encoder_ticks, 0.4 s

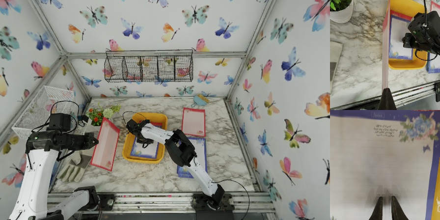R joints 52 138 113 -58 17 54, 344 50 28, 31 -8 -95, -9 -99 5, 15. L joints 6 61 74 -79 23 0, 208 263 270, 42 -33 -85, -6 -94 34, 1. Camera -120 -65 901, 63 0 -77, -1 -100 -1
2638,3619,3336,1393,2246,2667,15,2118,2743,2895,1144,2304,2050,1

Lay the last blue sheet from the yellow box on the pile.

2643,3629,3317,1423,2286,2684,16,2118,2743,2895,1144,2304,2050,0
